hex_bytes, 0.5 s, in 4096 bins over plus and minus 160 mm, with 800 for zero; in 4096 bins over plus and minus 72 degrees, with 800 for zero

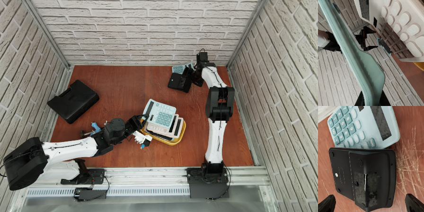R 204 831 681, -23 88 42, 89 37 -27, 92. L -51 727 363, 69 24 68, -45 88 14, 15. Camera 911, 2 86 50, 100 -2 0

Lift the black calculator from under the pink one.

7F77EF8038027FC8020157F68007FD7FF7F9800FFF
